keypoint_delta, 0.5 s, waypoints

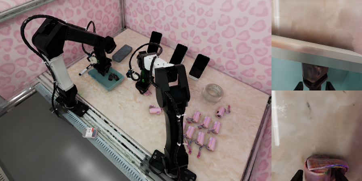R 48 709 512, -6 100 3, 52 1 85, 40. L -196 710 644, 0 100 0, 52 0 86, 28. Camera 733, 0 81 58, 100 0 0

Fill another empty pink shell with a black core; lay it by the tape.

R500505498521500531480499464 L499501502486501476515501523
